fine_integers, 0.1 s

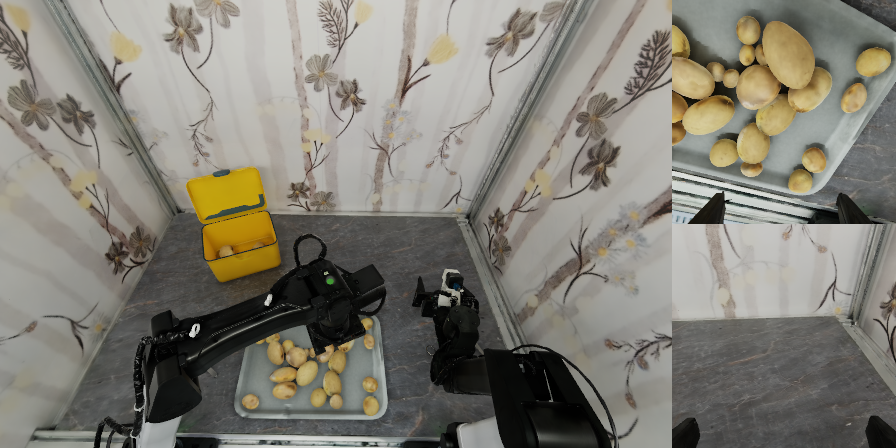R 366 -327 131, 98 -10 -15, -10 -100 1, 95. L 202 -55 158, 3 -7 -100, 39 -92 8, 64. Camera -44 -50 803, 68 0 -73, 1 -100 1
36631,-32689,13093,23271,-1008,19991,9478,20166,-5532,15773,30049,6045,179,6427

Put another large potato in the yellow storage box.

36631,-32691,13115,23262,-1011,20000,9480,19572,-5007,14501,30623,6144,-1,6454
